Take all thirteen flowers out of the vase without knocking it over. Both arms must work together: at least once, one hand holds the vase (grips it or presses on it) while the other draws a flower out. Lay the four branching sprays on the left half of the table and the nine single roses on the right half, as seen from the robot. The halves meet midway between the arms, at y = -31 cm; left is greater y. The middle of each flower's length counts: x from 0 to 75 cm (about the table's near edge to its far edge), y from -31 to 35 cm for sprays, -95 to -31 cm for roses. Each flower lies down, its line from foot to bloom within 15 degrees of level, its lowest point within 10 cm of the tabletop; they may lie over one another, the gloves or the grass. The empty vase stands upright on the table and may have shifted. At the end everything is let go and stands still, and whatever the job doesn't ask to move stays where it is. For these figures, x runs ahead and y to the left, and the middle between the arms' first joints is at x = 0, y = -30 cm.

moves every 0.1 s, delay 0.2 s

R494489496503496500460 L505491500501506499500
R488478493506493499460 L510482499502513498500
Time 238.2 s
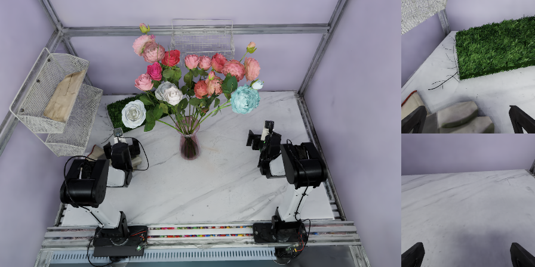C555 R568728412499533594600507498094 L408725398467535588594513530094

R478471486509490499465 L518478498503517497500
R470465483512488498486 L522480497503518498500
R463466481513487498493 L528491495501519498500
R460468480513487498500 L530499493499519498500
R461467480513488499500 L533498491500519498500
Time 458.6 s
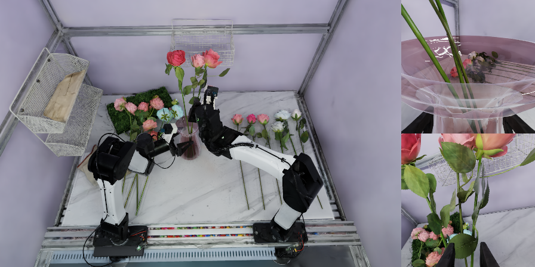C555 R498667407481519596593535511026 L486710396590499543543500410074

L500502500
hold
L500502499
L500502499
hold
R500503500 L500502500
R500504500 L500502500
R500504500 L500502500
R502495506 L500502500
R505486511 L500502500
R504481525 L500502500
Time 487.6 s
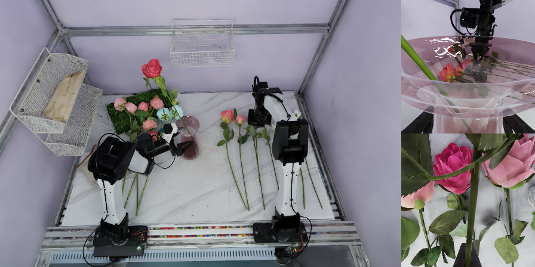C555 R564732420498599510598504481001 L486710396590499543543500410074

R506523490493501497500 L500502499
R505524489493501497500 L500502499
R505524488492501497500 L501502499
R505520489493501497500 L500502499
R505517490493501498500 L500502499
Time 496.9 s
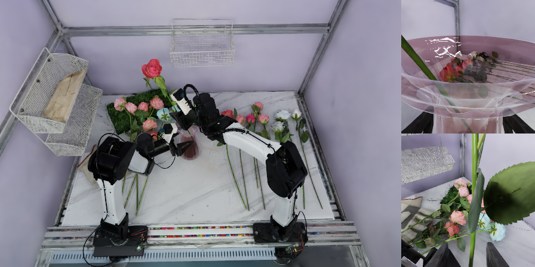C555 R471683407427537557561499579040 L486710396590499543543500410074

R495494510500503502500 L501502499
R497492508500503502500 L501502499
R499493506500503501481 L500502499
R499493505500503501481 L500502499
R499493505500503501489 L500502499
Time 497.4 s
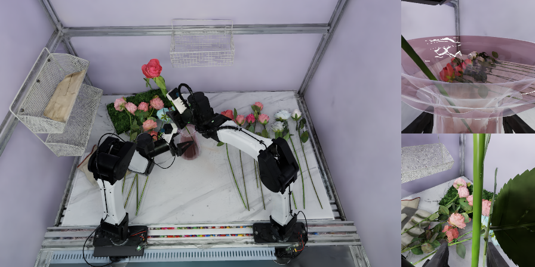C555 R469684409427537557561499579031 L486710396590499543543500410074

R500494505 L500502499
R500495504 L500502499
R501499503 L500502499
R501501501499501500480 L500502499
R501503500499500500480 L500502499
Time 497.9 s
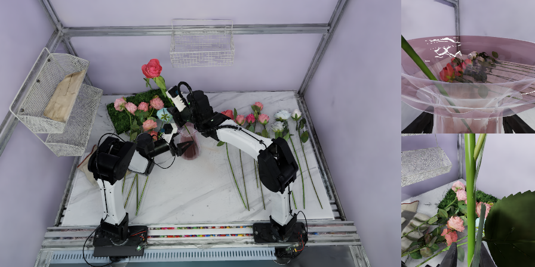C555 R468681410428536559563499578021 L486710396590499543543500410074

R500502500499500500494 L500502499
L500502499
L500502499
L500502499
R496490501 L500502499
R492478503 L500502499
R488463504 L500502499
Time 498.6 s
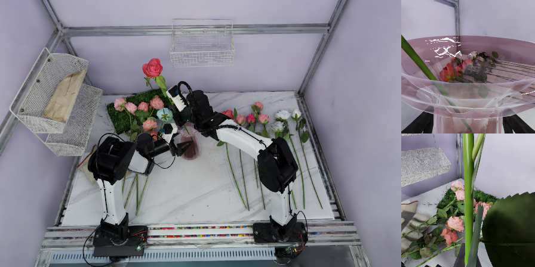C555 R468681411428538559563500577000 L486710396590499543543500410074

R486453503 L500502499
R487444500504499503500 L500502499
R490442497505500503500 L501502499
R495440491507500505500 L501502499
R499439487508500506500 L500502499
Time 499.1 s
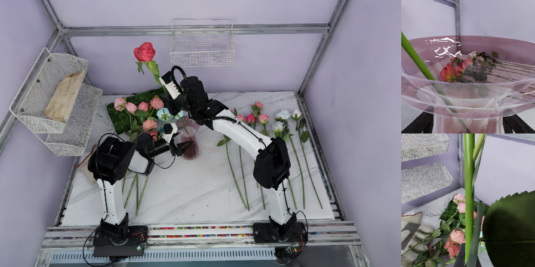C555 R463662413426532559563500578000 L486710396590499544544500410074

R506440481509501507500 L500502499
R512435477511501509500 L500502499
R521429469513501511500 L500502499
R521435473512501510500 L500502499
R526427468515501513500 L500502499
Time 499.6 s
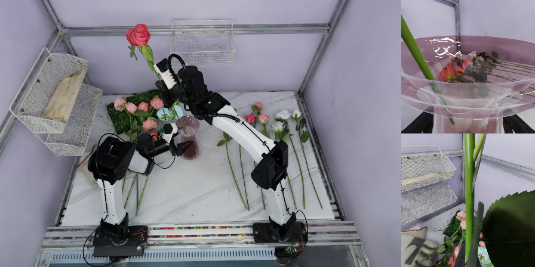C555 R461646408424522561562498578000 L486710396590499544544500410074

R529427464516501514500 L500502499
R533432459517501515500 L500502499
R526444468514501512500
R519455479512501510500 L500502499
R512469491509502507500 L500502499
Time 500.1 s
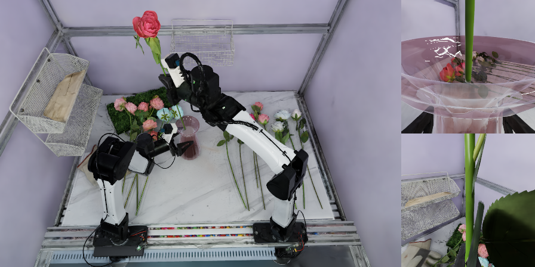C555 R470627396422505562562496578000 L486710396590499544544500410074

R508484496506502503500 L500502499
R507489496504502502500 L500502499
R507488495504501502500 L500502499
R506488494504501502500 L500502499
R506487494504500502500 L500502499
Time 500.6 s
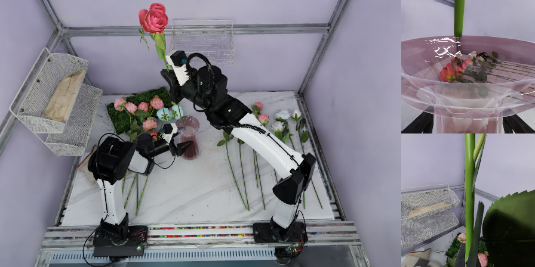C555 R471622395423499564564496577000 L486710396590499544544500410074

R505487495504500502500 L500502499
R504492497 L501502499
L500502499
R499505502 L500502499
R498506502 L500502499
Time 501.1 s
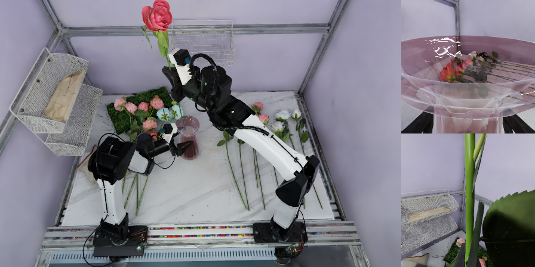C555 R473617393423494564564494577000 L486710396590499544544500410074

R498505502 L500502499
R498505502
R498505502 L500502499
R498505502 L500502499
R498505502 L500502499
R498505502
R498505502 L500502499
R501500501495502497500 L500502499
R504496500492505495500 L500502499
R520496500491510491500 L500502499
R534501499490514489500 L500502499
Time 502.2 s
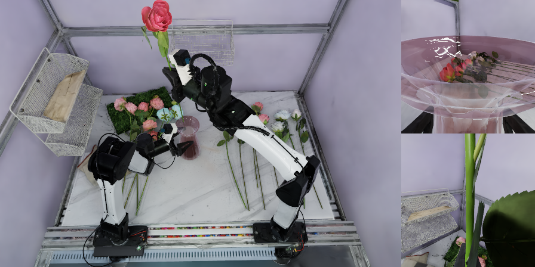C555 R473617393424498565565494576000 L486710396590499544544500410074

R530508500491512490500 L500502499
R535517501491511490500 L500502499
R540517501492511492500 L501502499
R547518500492511492500 L500502499
R538509500494509495500 L500502499
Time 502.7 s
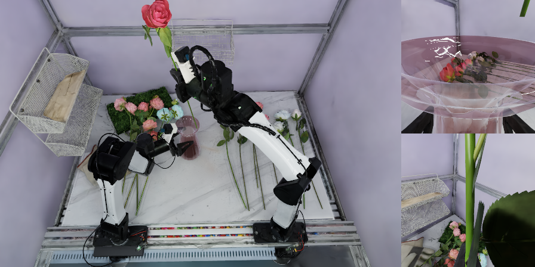C555 R482624394434517573573493568000 L486710396590499544544500410074

R534513501493507496500 L500502499
R531521503491507496500 L500502499
R534531504488507495500 L500502499
R527521502491506497500 L500502499
R525520500490505498500 L500502499
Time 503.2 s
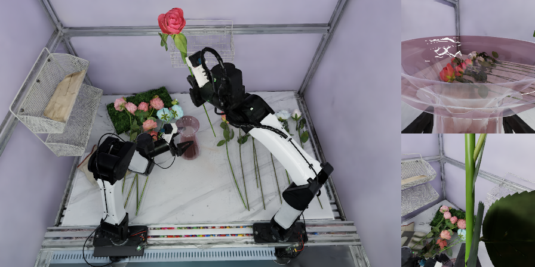C555 R495633397443531576579492561000 L486710396590499544544500410074

R525521500489505498500 L500502499
R529527501487505498500 L500502499
R524520500490504499500 L500502499
R523522499489504499500 L500502499
R522523499488504499500 L500502499
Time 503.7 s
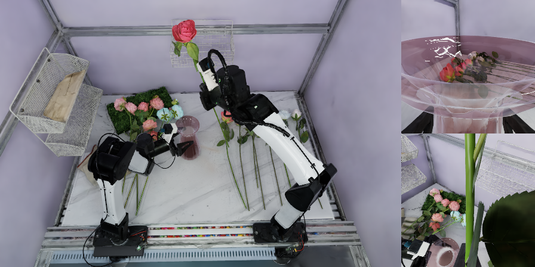C555 R503644400451543576582495556000 L486710396590499544544500410074

R525528500486505499500 L500502499
R520520499489504500500 L501502499
R520524500488504499500 L500502499
R520527501487504499500 L500502499
R523535503485505498500
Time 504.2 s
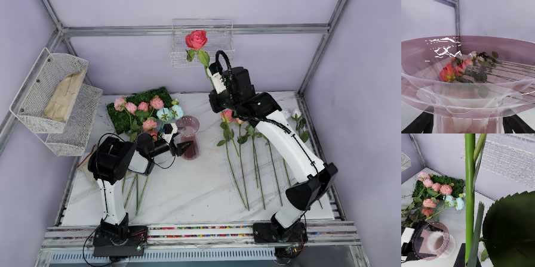C555 R511653402458555572586499552000 L486710396590499544544500410074

R517529502487504499500 L500502499
R516533503486504499500 L500502499
R516537505485504498500 L500502499
R520544506483505497500 L500502499
R515536504486505498500 L500502499
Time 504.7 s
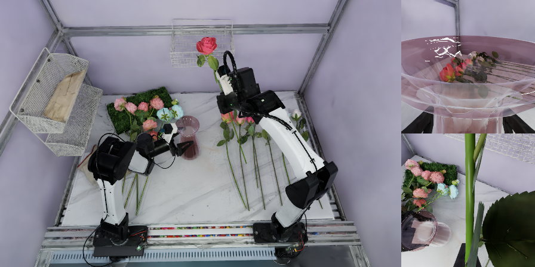C555 R518663404463565566588503547000 L486710396590499544544500410074

R516536503485505498500 L500502499
R517536503485505498500 L500502499
R521541506483506498500 L500502499
R517532504486505499500 L500502499
R516533503486505499500 L500502499
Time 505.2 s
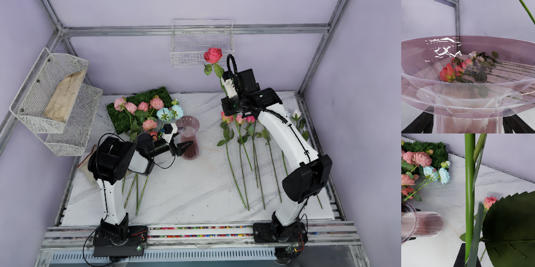C555 R526676407471577557592505540000 L486710396590499544544500410074

R517533502486506498500 L500502499
R520538504484507498500 L500502499
R515531502487505498500 L500502499
R517531503487506498500 L500502499
R518530503487506498500 L500502499
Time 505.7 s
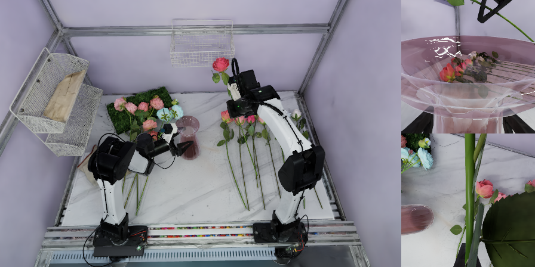C555 R534690410479587545595507531000 L486710396590499544544500410074

R522535505485508498500 L500502499
R517527504488506499500 L500502499
R518528504488507498500 L500502499
R517527504489507498500 L500502499
R520532506487508497500 L501502499
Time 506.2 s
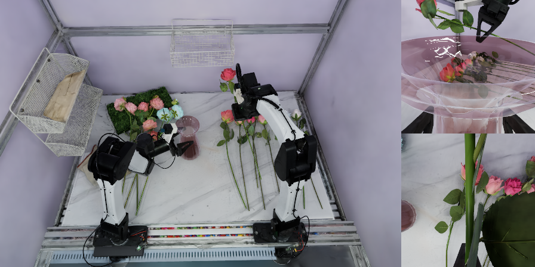C555 R541702413485593533597507524000 L486710396590499544544500410074

R515526503489506498500 L500502499
R518529502489506497500 L500502499
R518529501489506497500 L500502499
R520534504488507496500 L500502499
R517528502489507497500
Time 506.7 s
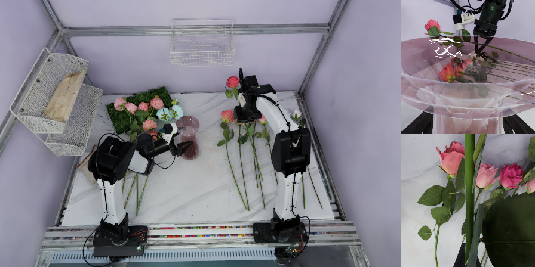C555 R546713415489597523598507517000 L486710396590499544544500410074

R517531501489507496500 L500502499
R516530499490506496500 L500502499
R516530501491506496500 L500502499
R514523499492505496500 L500502499
R512520500494504497500 L500502499
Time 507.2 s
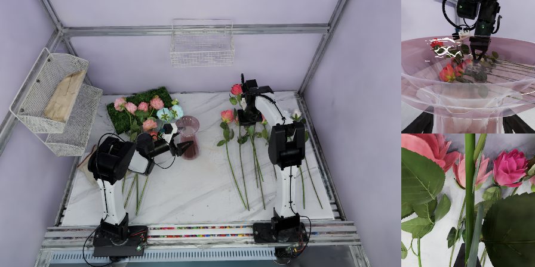C555 R551726417494599512599504511000 L486710396590499544544500410074

R509516500495504497500 L500502499
R508516501496504498500 L500502499
R508518500496504498500 L501502499
R507515500496503498500 L501502499
R506513499496503498500
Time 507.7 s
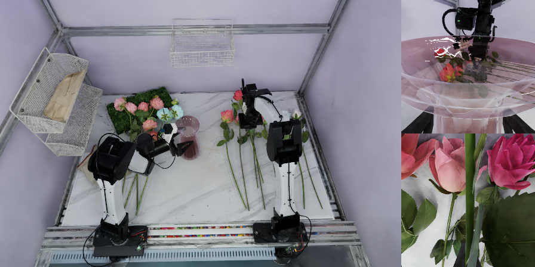C555 R554733418497600508600503508000 L486710396590499544544500410074

R506513497496503498500 L500502500
R506513498496503498500
R506513497496503498500 L500502499
R506514497496503498500 L500502499
R506512496496503498500 L500502499
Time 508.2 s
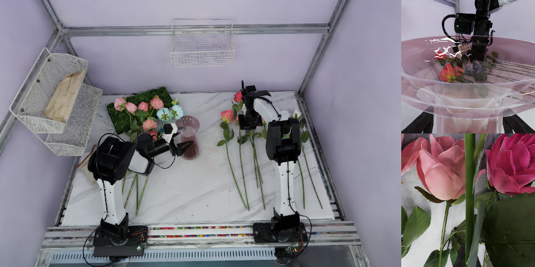C555 R554736419497600507600502507000 L486710396590499544544500410074

R505510495496503498500 L500502499
R505508494496502498500 L500502499
R505508494496502499500 L500502499
R505508493496502499500 L500502499
R505508493495502499500 L500502499
R505508493496502499500 L500502499
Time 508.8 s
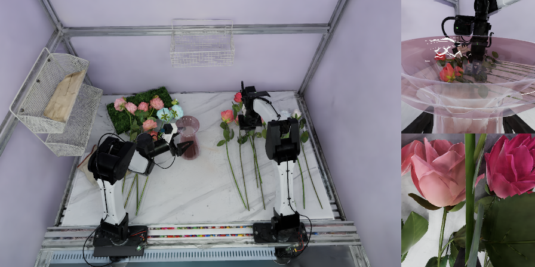C555 R554738419498600508600502507000 L486710396590499544544500410074

R504506495497501499500 L500502499
R502502495
R501499497 L500502499
R500499497 L500502499
R500499498
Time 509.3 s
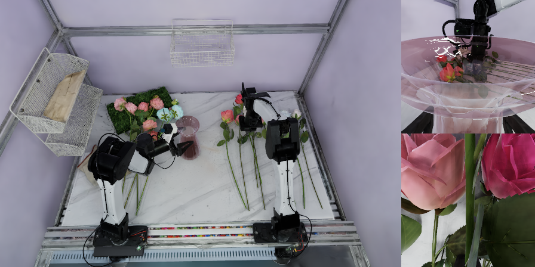C555 R555740419499600505600501505000 L486710396590499544544500410074

hold
hold
L500502499
L500502499
R500499500500500500526 L500502500499500500520
R500499500500500500526 L499502500499500500520
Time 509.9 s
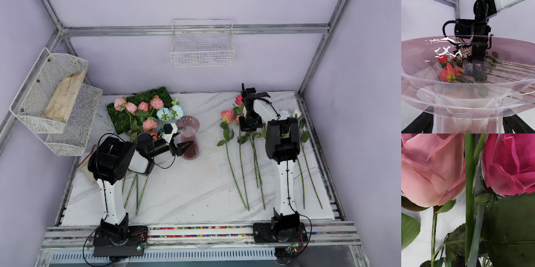C555 R555740418499600504600501505000 L486710396590499544544500410074

R500499500500500500517 L498495500503500499513
L498474503512500497500
R500486499 L493463501516501496500
R500473497 L488461497516501496500
R501460492 L480457493516501497500
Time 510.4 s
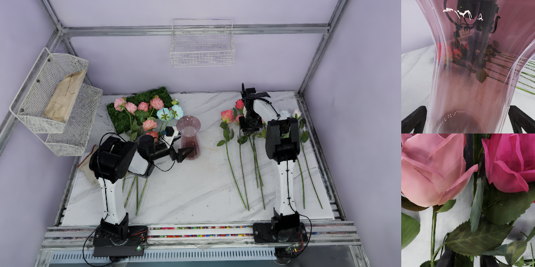C555 R556740417499600504600501505026 L485720394589510544545487412093

R501449489 L477449491519502498500
R502443485504500501500 L476444492520503498500
R503443479504500501500 L474446490520504501500
R504448472504500501500 L472451487517505505500
R505456465 L470455485515505507500
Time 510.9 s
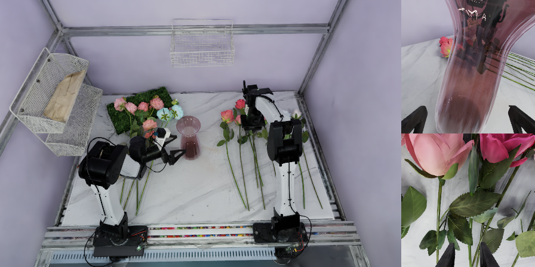C555 R556728412499600502600501505026 L475717390588514545547483413093

R504471473 L481460489516505506500
R504475473 L487462491515505503500
R505479469 L489461492515505502500
R506476461 L485451494517504500500
R504476475504501501500 L489450498520504500500
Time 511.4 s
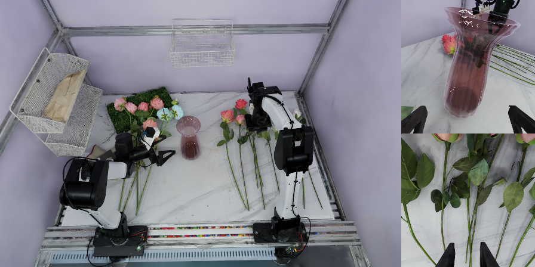C555 R559718398500600500600500505026 L464711384587521544547483414093

R504475476505501501500 L496456501520505500500
R505480471503501501500 L501462504520505500500
R507482461 L501461507521504500500
R505482473503501501500 L500459509523503500500
R504480472504500501500 L500458510524503500500
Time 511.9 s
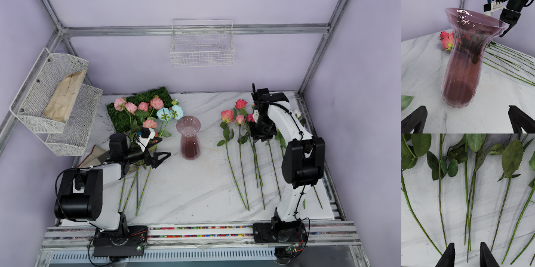C555 R561712386499600501600500505026 L462710381588523542546480414093

R504482469503500501500 L500460510522502500500
R506482461 L500469508519502500500
R504483473 L500480505514501500500
R503483476 L500488504509500500500
R503486477 L500492503506500500500
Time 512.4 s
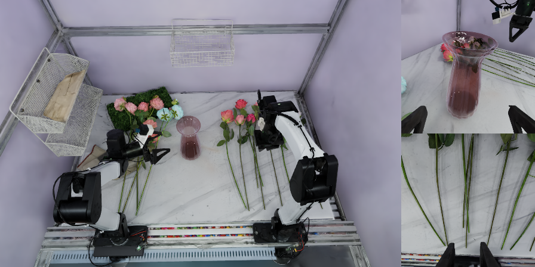C555 R563706374499600503600501505026 L463701383589516542543493410093

R503487475 L500495502504499500500
R503486477 L500497501
R502488484
R502491486
R501493488 L500502500
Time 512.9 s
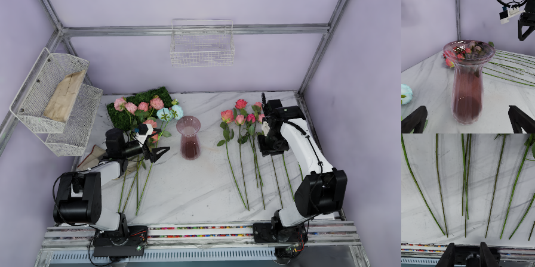C555 R564702366499600504600501505026 L463699384589513543543500410093

R501492488 L500503500
R501491488 L500503500
R501491489 L500503500
R501492489 L500503500
R501493490 L500503500
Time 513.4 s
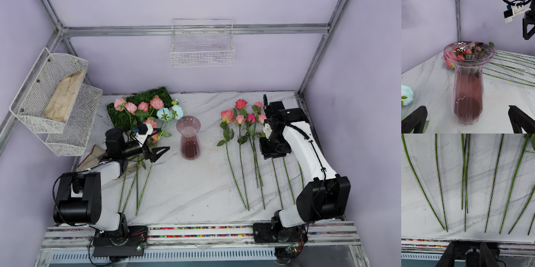C555 R565700362499600503600501505026 L463699384589513543544500410093

R501494492 L500503499
R500495495 L500503499
R500496497 L500503499
R500496498 L500502499
R500496498
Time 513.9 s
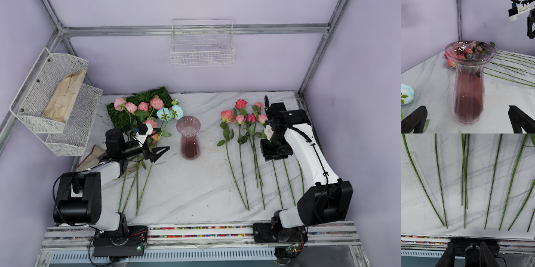C555 R565699361499600503600501505026 L462699384589513544544499410093

R500496498
R499497498
R499498498
hold
hold
hold
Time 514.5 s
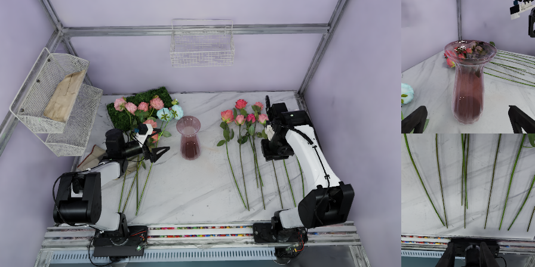C555 R565698360499600505600501505026 L462699384589514544544499410093

hold
hold
hold
hold
hold
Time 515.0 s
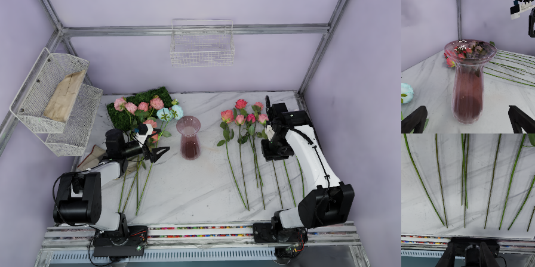C555 R565698360499600504600501505026 L462699384589514544544499410093

hold
hold
hold
hold
hold
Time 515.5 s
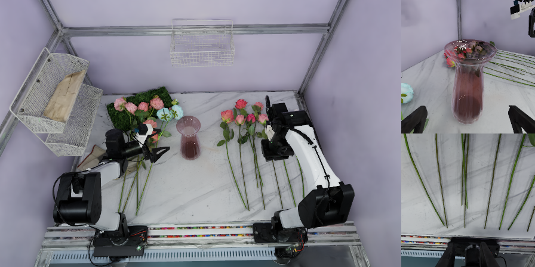C555 R565698360499600504600501505026 L462699384589514544544499410093

hold
hold
hold
hold
hold
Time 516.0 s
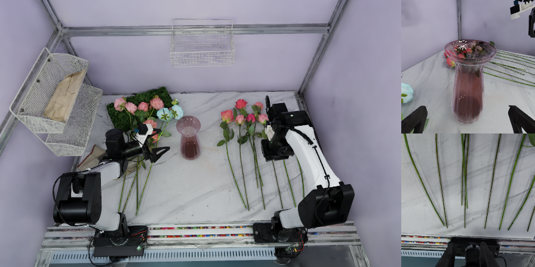C555 R565698360499600504600501505026 L462699384589514544544499410093

done
